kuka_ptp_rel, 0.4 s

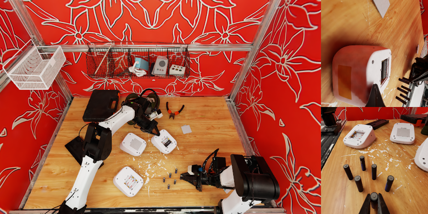R joints -4 94 10 14 -72 -68, 182 -158 36, 19 94 -29, 98 -19 0, 9. L joints -27 144 126 -63 44 5, 407 -34 66, -21 -67 -71, -50 -55 67, 0. Camera -110 -45 873, 67 0 -75, 0 -100 0

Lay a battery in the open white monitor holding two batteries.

R: PTP_REL {A1 2.45, A2 -19.59, A3 6.28, A4 -26.59, A5 6.68, A6 -4.96}
R: GRIP(0.0)
L: PTP_REL {A1 0.10, A2 0.35, A3 0.69, A4 -0.75, A5 0.19, A6 0.10}
